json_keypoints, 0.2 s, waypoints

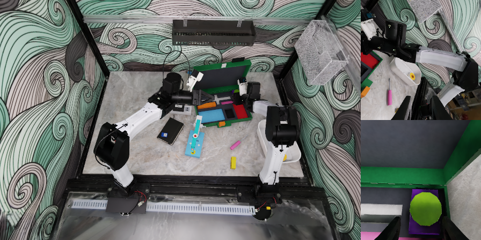R 551 -261 50, 74 16 -65, 22 -97 1, 54. L 335 -59 300, 9 -98 -17, -56 -19 80, 26. Camera -159 45 956, 50 3 -86, 3 -100 -1
{"right": {"points": [461.3, -280.2, 128.1, 542.3, -224.7, 49.9, 558.8, -296.9, 50.9]}, "left": {"points": [323.4, 58.2, 320.6, 321.8, -63.9, 318.2, 347.5, -55.0, 281.6]}}

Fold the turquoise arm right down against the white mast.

{"right": {"points": [424.0, -300.1, 149.9, 503.5, -238.6, 74.5, 528.3, -308.2, 80.3]}, "left": {"points": [308.2, 67.8, 339.7, 298.6, -52.2, 324.9, 322.7, -45.8, 299.8]}}
